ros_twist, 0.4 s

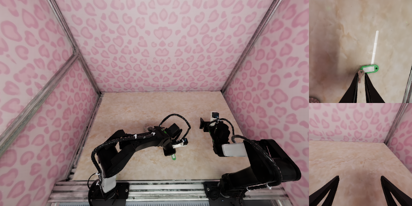R 385 -309 97, 95 -7 -29, -5 -100 6, 91. L 197 -44 29, -6 -34 -94, -98 -14 11, 15. Camera -49 60 800, 64 0 -77, -1 -100 -1

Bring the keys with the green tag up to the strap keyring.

right_twist: {linear: {x: 0.000, y: 0.000, z: 0.000}, angular: {x: 0.00, y: 0.00, z: 0.00}}
right_gripper: {position: 0.091}
left_twist: {linear: {x: 0.000, y: -0.001, z: 0.001}, angular: {x: 0.00, y: 0.00, z: 0.00}}
left_gripper: {position: 0.014}
